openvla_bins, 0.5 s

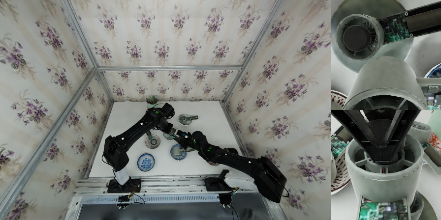R 77 180 803, -72 -19 67, 52 -78 33, 36. L 8 133 797, 23 45 86, 83 38 -41, 31. Camera 896, 1 -65 -76

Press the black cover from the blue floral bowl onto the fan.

128 128 128 128 128 128 0 129 132 133 128 128 128 0
